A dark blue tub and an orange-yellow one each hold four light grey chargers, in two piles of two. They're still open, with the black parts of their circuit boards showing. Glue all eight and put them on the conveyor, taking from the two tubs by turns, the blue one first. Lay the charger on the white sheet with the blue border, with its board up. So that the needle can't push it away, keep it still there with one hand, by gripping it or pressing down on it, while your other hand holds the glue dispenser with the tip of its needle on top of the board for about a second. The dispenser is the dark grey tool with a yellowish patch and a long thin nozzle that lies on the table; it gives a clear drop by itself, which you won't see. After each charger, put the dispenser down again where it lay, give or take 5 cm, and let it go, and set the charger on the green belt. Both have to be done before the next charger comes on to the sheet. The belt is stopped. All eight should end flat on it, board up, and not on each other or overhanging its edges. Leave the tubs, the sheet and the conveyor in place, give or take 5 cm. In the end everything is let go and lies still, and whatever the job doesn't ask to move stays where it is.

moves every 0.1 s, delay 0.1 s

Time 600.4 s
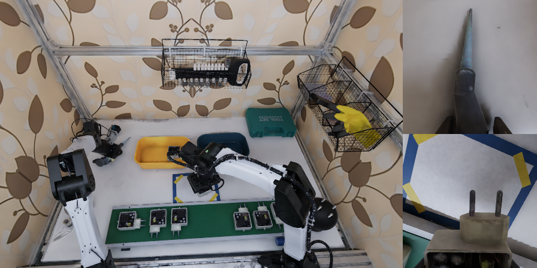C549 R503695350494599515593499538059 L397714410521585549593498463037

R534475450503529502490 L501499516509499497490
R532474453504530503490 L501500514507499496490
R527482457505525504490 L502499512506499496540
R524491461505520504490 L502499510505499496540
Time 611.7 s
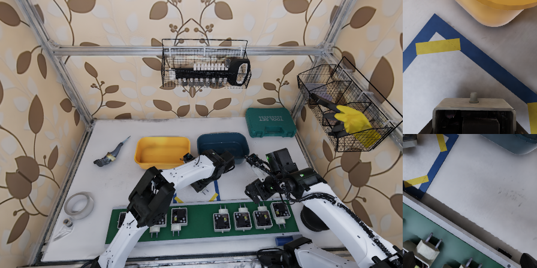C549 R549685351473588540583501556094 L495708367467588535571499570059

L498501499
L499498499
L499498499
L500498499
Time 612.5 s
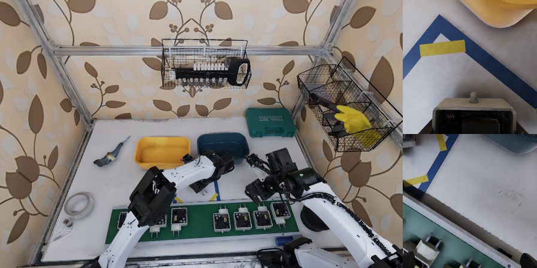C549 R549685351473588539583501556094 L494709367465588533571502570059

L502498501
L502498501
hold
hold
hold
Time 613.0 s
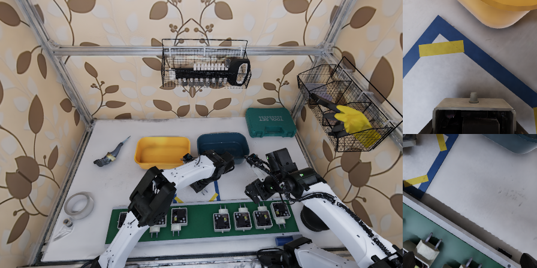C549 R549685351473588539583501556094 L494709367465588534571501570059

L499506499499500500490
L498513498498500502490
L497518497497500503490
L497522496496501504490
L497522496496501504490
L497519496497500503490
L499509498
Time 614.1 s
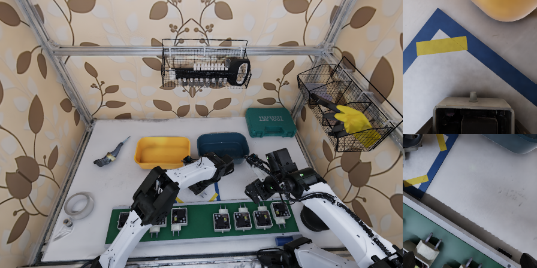C549 R549685351473588539583501556094 L494713366463587531571505570091

L500505498
L500505498
L500505498
L499505498
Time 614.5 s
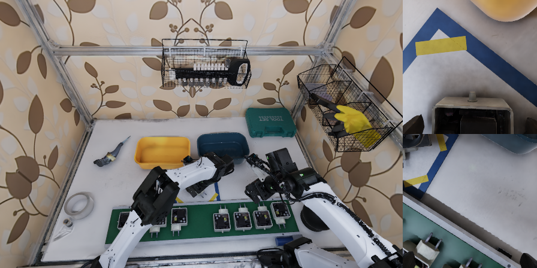C549 R549685351473588539583501556094 L494713366463587531571505570092

L499504498
L500502499
L501490500501501498500
L503478501503501496500
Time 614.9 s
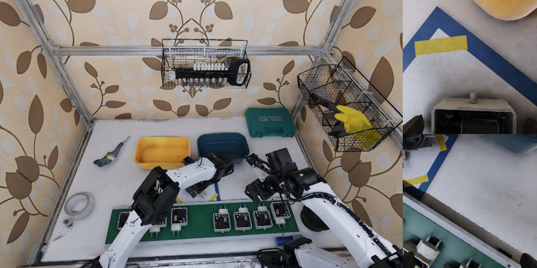C549 R549685351473588539583501556094 L494714366463587531571505570092

L506451504505505493500
L510423507508508489500
L502408517509520489500
L493406525508530491500
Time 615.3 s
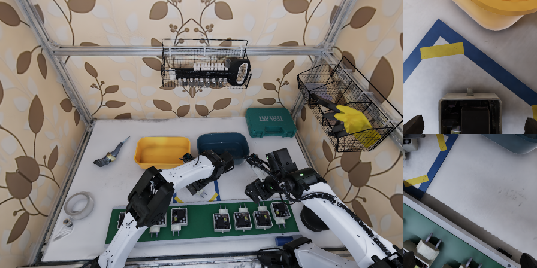C549 R549685351473588539583501556094 L495700368471587539576496565092

L464434533506534496500
L440465537504534501500
L427490538503534503495
L431494542504536502495
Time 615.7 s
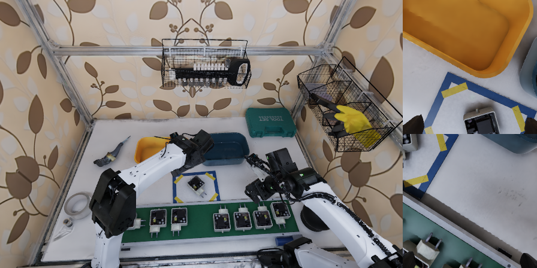C549 R549685351473588540583501556094 L469686377482587546591496542090

L439489545507538499494
L442484547510539497500
R489500507502501500500 L442482546511539497500
R479500514503503501500 L441483545511539497500
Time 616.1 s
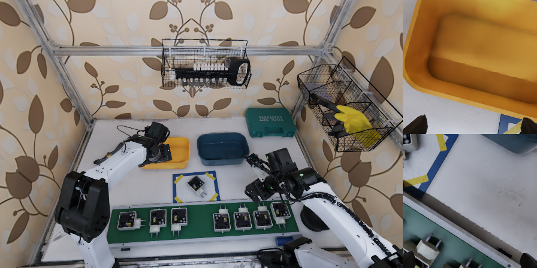C549 R549685351473588540583501555094 L444688386493587549598497521086

R454504519503500501500 L442483545511540498495
R435506522503496501500 L442485543511540498495
R423508524503494501500 L443487547512540498495
R421508526503495502500 L443489548512541498500
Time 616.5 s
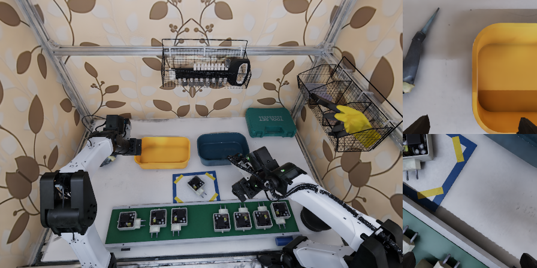C549 R528689355471589534577501563094 L413686398508584553600496491080

R419506530504496503500 L441492553515536500500
R416505531505495504500 L439493558519531502500
R426512528505496504496 L464517537514524501500
R438520524504497503500 L488540516508519498500
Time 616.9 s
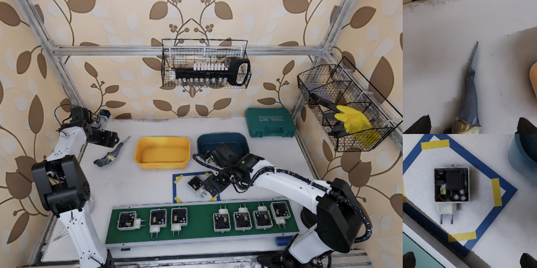C549 R504692361468589533573501569093 L390689411516579559596502472079

R465527515502499501500 L511544498503514496500
R482530509500500499500 L521538496502511495500
R493519504 L517518503505508496500
R496510502 L513501511507507497500
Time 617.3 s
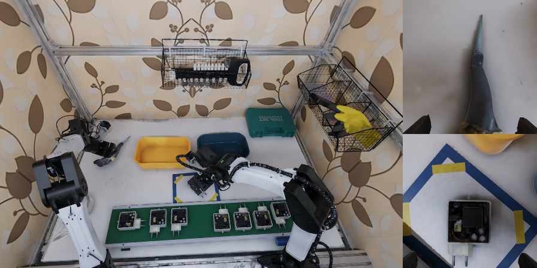C549 R496701365468589532572501570091 L392704405522582552594497465079

R497505500 L510492515508506497500
R498505500 L509492514508505497500
R499505499 L509492513507505497500
R499505499 L509492512507505497500
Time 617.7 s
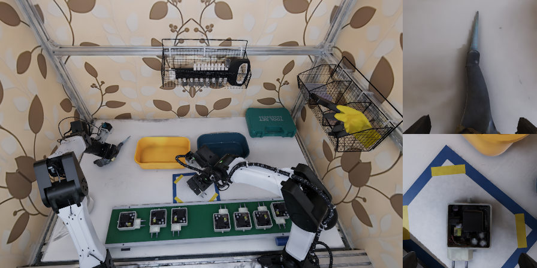C549 R496700365467589533572501570091 L392704406522581554593499464079

R499506498 L508494510505504497500
R500506497 L506496507504503497500
R500506496 L503497505502502498500
R501505497 L500497503
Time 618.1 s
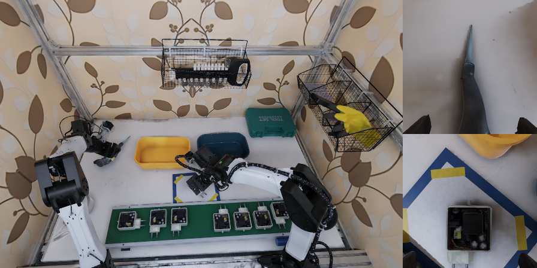C549 R495701365468589533572500569091 L394703408526578556592497461079

R501502499 L499498502
hold
L499501498
L499501498
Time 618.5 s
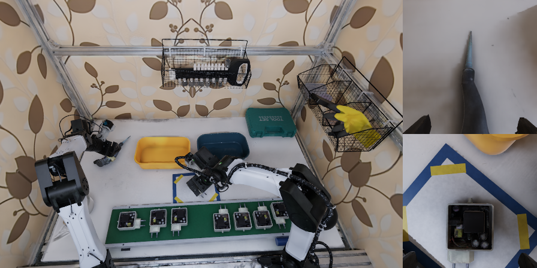C549 R495702365468589533572500569091 L394702409527578557592498460079

L499501498
L499501498
L499501498
L499501499
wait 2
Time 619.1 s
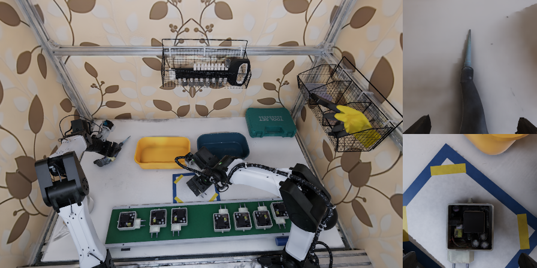C549 R495702365468589533572500569091 L394702409527578556592497460079

R496505505502500502494 L499508505502499501495
R491510511503501503494 L499516511504499502495
R490521512503501503495 L501528511502500502494
R490529512501501501500 L504538507500500501500
R493530510 L506536502498500500495
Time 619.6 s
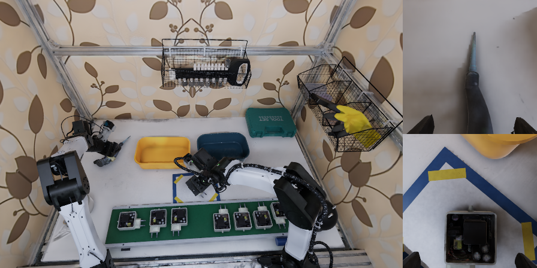C549 R493708367467588534572500569084 L394708411527577558591499459072

R494527509500501500500 L505529499
R495518507 L502515500
R496512506 L500507501
R497505505 L500504501
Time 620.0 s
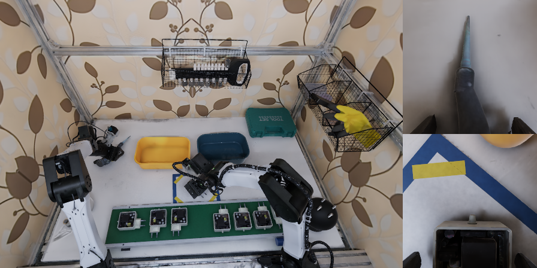C549 R492716368468589533572500569084 L395714411528577557591498459069

R499502504 L501505499
R499501503 L501505498
L501506498
L501504498
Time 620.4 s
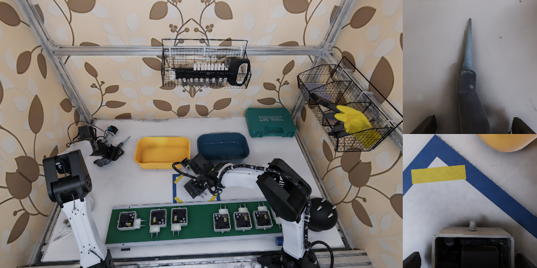C549 R491716368467588534572500569084 L395715411527577557591498459069

R501501501 L500502500
hold
hold
hold
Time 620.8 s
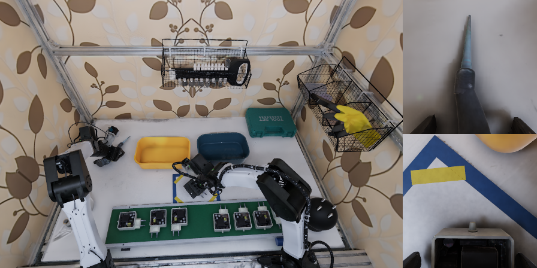C549 R491716368467588534572500569084 L395715411526578557591499460069

hold
R500501500499500499482 L501500499499500500460
R500500500499500499482 L501500499499500500460
R500500500500500500460 L501500499499500500460
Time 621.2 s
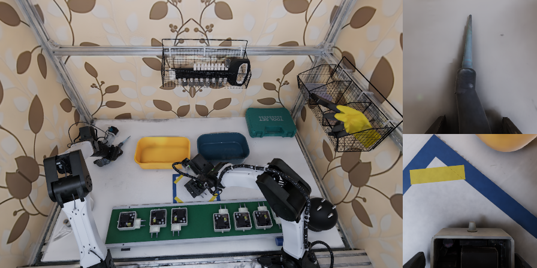C549 R491717368468589534572500569067 L396715412527577557592498460038

R500498500500500500460 L499502498499500500463
R499497500500499500460 L499502498499500500463
R499497500500499501460 L499501498499500500463
R499501499499499500460 L500492497
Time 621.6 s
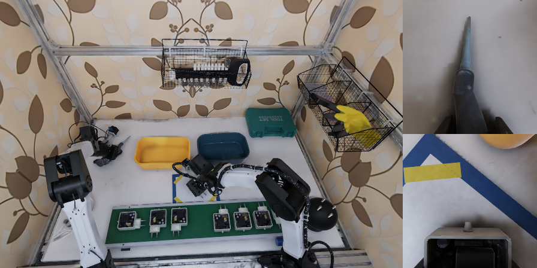C549 R492717368468589534573500569059 L396715412527577557592498460038

R500504498 L500483495497500500490
R500502499 L501457495498501500490
R499500499 L501431497499502501490
L511413487504513504490
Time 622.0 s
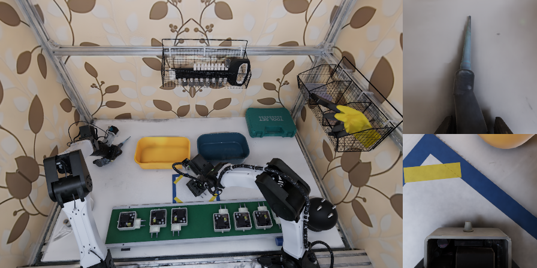C549 R492717368468589534573500569059 L396713409528581552592494460038

L521396481512523508490
L537405464517535511490
L551422451519544512490
L561448439517550511490
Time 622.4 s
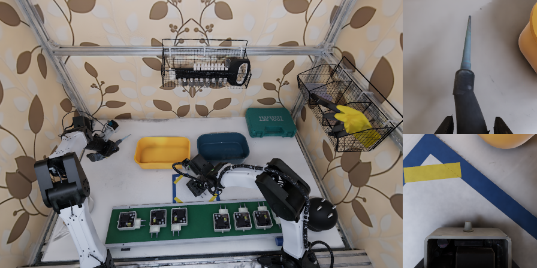C549 R492717368468589534573500569059 L402693400531582548580506440038

L564467435515552510490
L561472441517551510490
L559469446520549510490
L563471458522542508490
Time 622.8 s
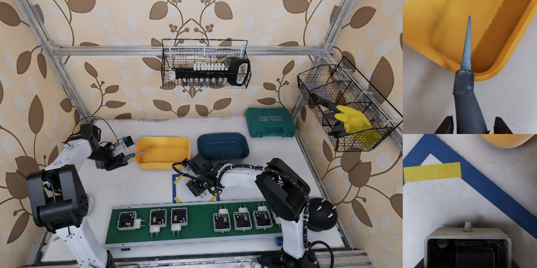C549 R492717368469589534573500569059 L421692378542585533541514410038

L569477468522535505490
L576494475516525501490
L579508481511518499490
L573509490509511498490
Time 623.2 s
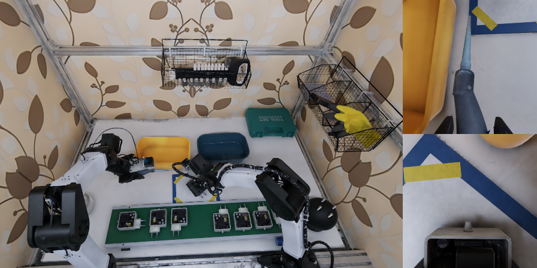C549 R492717368469589534573500569059 L446696365548585523508522403038

L567504497509506497490
L550493507510501496490
L538489511509499495490
L521487513508498495490
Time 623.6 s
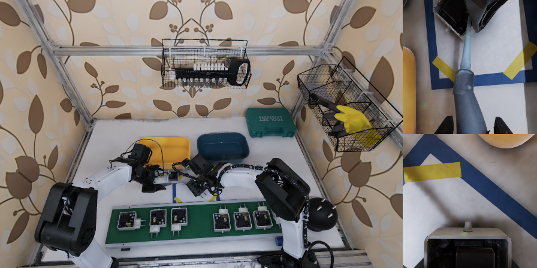C549 R492717368469589533573500569059 L465701360549585520498524403038

L511488512506498496490
L506488511505498496490
L505488510505499496490
L505487510505499496490
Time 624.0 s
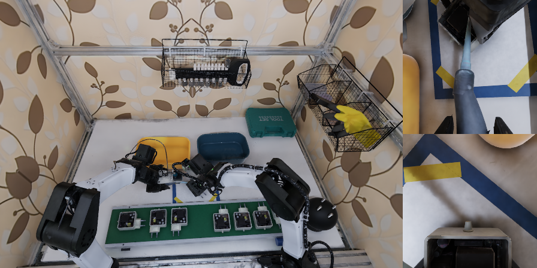C549 R492717368469589533573500569059 L465701361549585521500524403038

L505487510505499496490
L505487509505500496490
L505488507504500496490
L504489505504501497490
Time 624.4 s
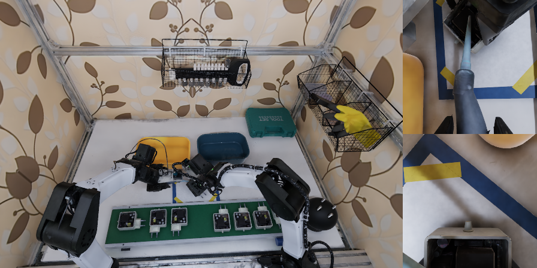C549 R492717368469589533573500569059 L466700362549584523501526403038

L504490504503501497490
L503491502502501498490
L503492502
L502493502
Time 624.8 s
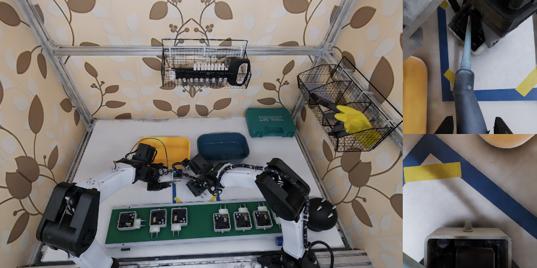C549 R492717368469589533573500569059 L466700363551583524501527404038

L501494502
L500497500
hold
L499501498
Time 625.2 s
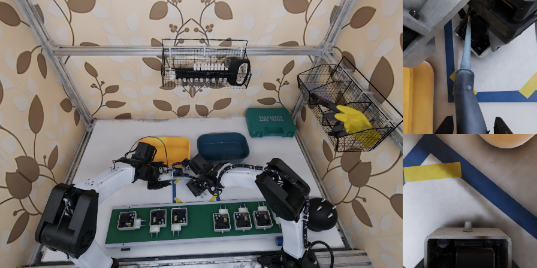C549 R492717368469589533572500569059 L467698364552582525501529404038

L499502498
L499502499
hold
hold
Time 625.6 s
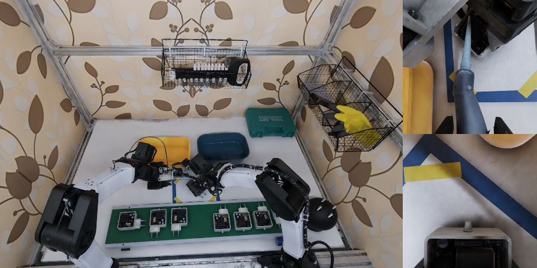C549 R492717368469589533572500569059 L467698363551582525501528404038

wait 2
L499510499497500501490
L499519497495500502490
L499525496493500502490
L498529495491500503490
L498524496493500502490
L499517497495500501490
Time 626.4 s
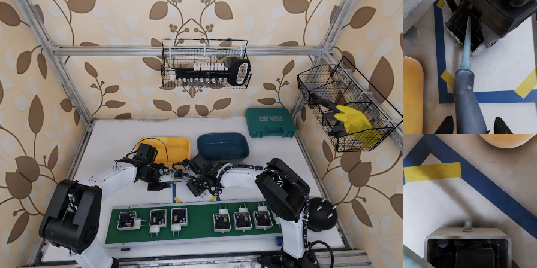C549 R492717368469589533572500569059 L466703362550584520501523403038

L499510498
L499510498
L499510498
L499510498
L500509498
L500506499
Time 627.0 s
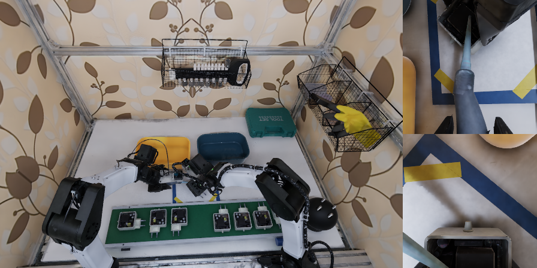C549 R492717368469589533572500569059 L466704362551584519501521402038

L500505499
L500505499
L499504498
L498504499
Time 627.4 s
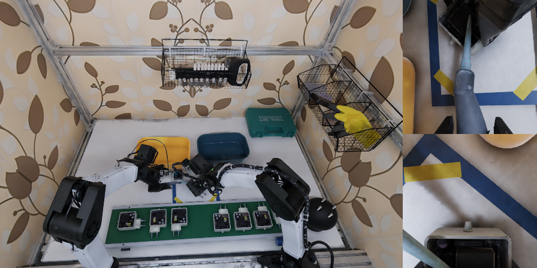C549 R492717368469589533572500569059 L466704362551584518501521402038

L498503499
L498503499
L498503499
L498503499
L498503499
L498502499
L498502498
L498502498
L498502498
L499501498
L499501498
L499501498
L499501498
L499501498
L499501498
L499501498
L499501498
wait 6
L500491501503500500490
L501480502507501498490
L487473502507502498490
L473466502507503497490
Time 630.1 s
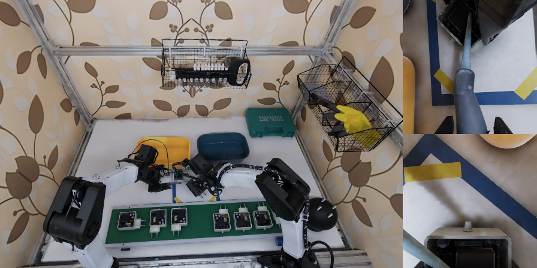C549 R492717368468589533572500569059 L465704361549585519500522402038

L451458510506500495490
L435451518506497494490
L432443533506489491490
L436437544507483489490
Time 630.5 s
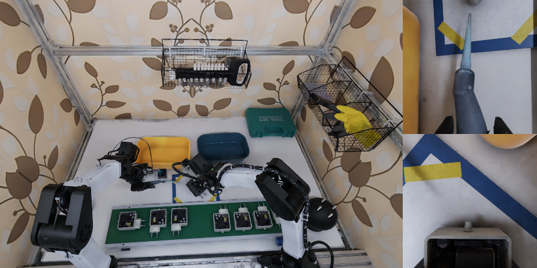C549 R492717368468589533572500569059 L442698364543587522508521402038

L446448555504474485490
L452464562500466482490
R501495501 L458482564496460480490
R501490501499501499490 L460488565495456479490
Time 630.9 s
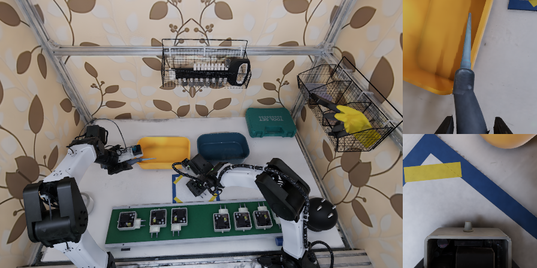C549 R492717368468589533572500569059 L421689379538585535540519410038

R500476501 L459485570498453479490
R499462502499503499490 L455480577501450481490
R498446505501507500490 L451481584506453484490
R499433506502510501490 L449484589511456486490
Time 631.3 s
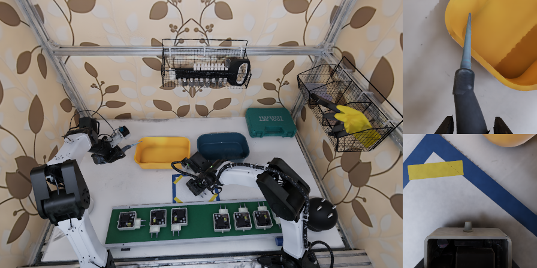C549 R491714368471591530573501569059 L408692397530584544578505437038

R503426498504517501490 L461505572511467489490
R507423489505523501490 L471524553510476491490
R511437470505529501490 L485533530507486492490
R515452458504533500490 L492533519506492494490
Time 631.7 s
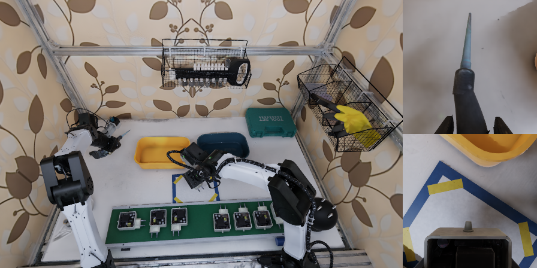C549 R490697366474590535582501557059 L398704411521583551592501461038

R520468450503535499490 L495521515507496495490
R524478448503536499490 L495510517509497496490
R523482450504538501490 L494498520511498497490
R518480455507540504490 L495498519511499497490
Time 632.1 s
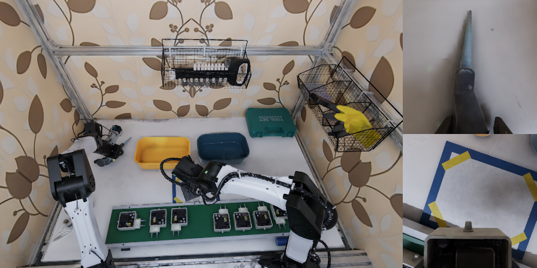C549 R493693347486591539594501533059 L398714410521584550593498463038

R509486461509534508490 L496501515509499496490
R504494466509527511490 L497503513507499496490
R510505480509519509490 L498501511506499496539
R514511493508514508490 L498500510505499496539
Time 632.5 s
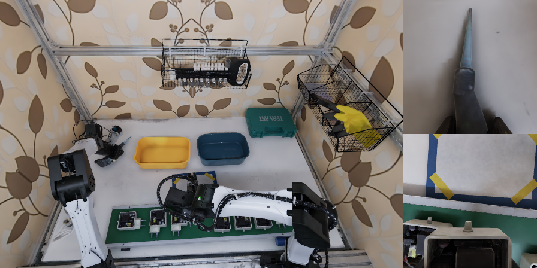C549 R494696331492590542599504512059 L398715411520583552593500464042

R514507504509510506490 L498500509505499496534
R512501508509507505490 L499501508504499495500
R506490510509505505490 L500491506503499495500
R503484511509504505490 L500481504502500495500
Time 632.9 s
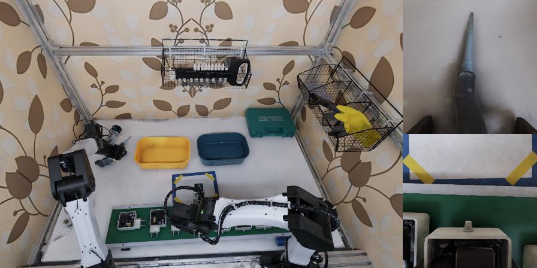C549 R498705330493590543600504506059 L397715412520582554593501464075

R502480511509504505490 L500461501503501495500
R503480511508503504490 L500441500505502495500
R505481510508503503490 L500437496507504495500
R506482509508503502490 L501436493509505496500
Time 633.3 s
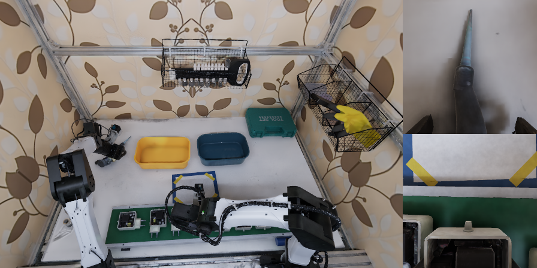C549 R497703330491589544600507505059 L397710410521583551593498464075

R505485508507502501490 L502448496509505496500
R505491507505502500490 L503465499507504496500
R505497504502501498490 L504480499505504496500
R504500501 L504485500504503496500
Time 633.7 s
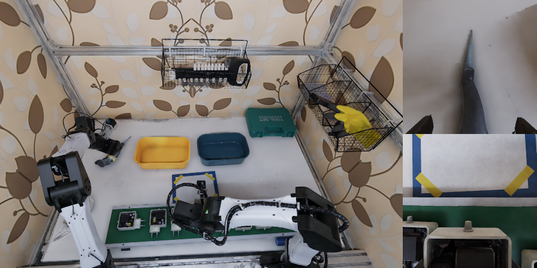C549 R498699332490586549599510504059 L397701409522581554593500462075

R502501499 L504484501504502496500
L503484502504502496500
L502484502504502496500
L501485502504501498500
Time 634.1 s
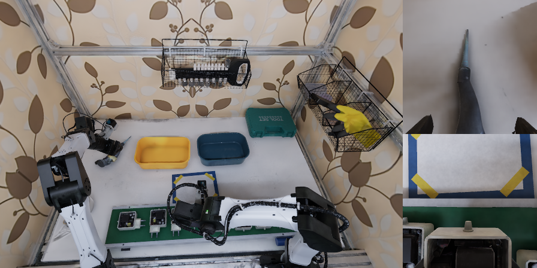C549 R499699332491586549600508504059 L397700408525580554592497461075

L501487503504501499500
L501490503503501500500
L501496503
L500501502
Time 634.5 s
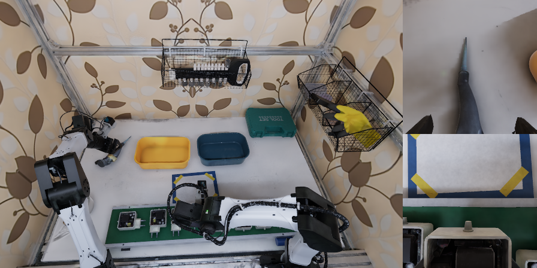C549 R499699332491586549600508504059 L398696408527578556592497460075

L499502502
L499502502
L499502502
L499501502
L499502502
L499502502
L499502501
L500503501
